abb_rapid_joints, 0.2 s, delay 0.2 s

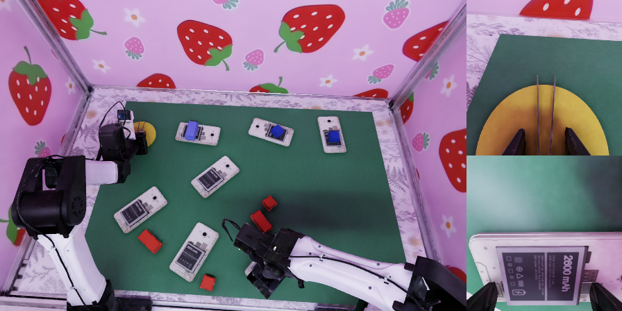R joints 61 90 48 -50 0 11, 116 -99 22, -1 -2 -100, 75 -66 0, 85. L joints 6 122 58 32 3 1, 526 345 20, 85 3 -53, 4 -100 1, 36. Camera 26 -3 805, 48 2 -88, 4 -100 0
T_ROB_R: MoveAbsJ [61.0,90.4,48.0,-49.7,0.2,10.7], vmax, fine, tool0;
T_ROB_R: g_MoveTo 84.9;
T_ROB_L: MoveAbsJ [5.8,122.4,58.3,32.3,2.9,1.1], vmax, fine, tool0;
T_ROB_L: g_MoveTo 36.2;

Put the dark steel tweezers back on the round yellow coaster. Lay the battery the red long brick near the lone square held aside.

T_ROB_R: MoveAbsJ [60.6,91.3,48.1,-48.7,-0.1,10.7], vmax, fine, tool0;
T_ROB_R: g_MoveTo 81.7;
T_ROB_L: MoveAbsJ [5.3,104.2,59.0,-4.1,2.4,-7.6], vmax, fine, tool0;
T_ROB_L: g_MoveTo 40.5;
